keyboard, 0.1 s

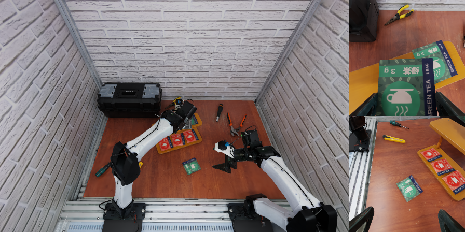R 203 746 321, -80 58 15, 19 1 98, 89. L 27 719 518, 2 78 62, 100 -3 0, 77. Camera 931, 0 79 61, 100 0 0

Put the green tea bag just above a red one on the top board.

L> d1 f4 w3 q1 x5
